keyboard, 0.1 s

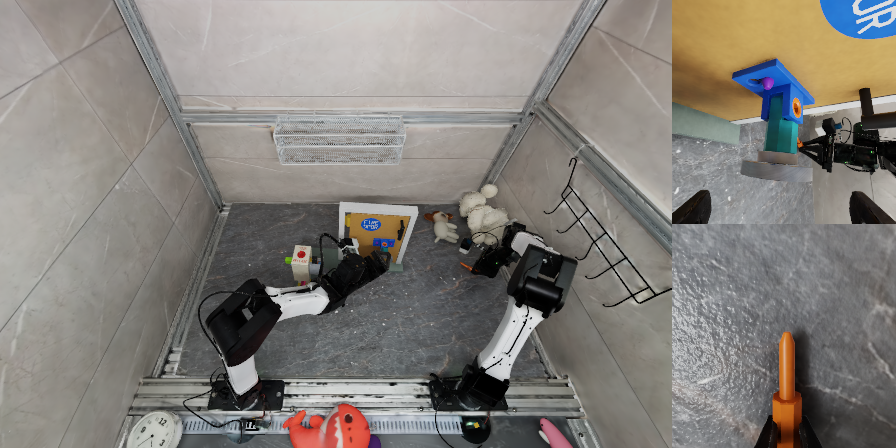R 527 886 519, -22 96 17, 64 1 77, 15. L 139 738 461, 66 36 66, 51 -86 -3, 83. Camera 901, 0 77 64, 100 0 0

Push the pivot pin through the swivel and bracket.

R> x15
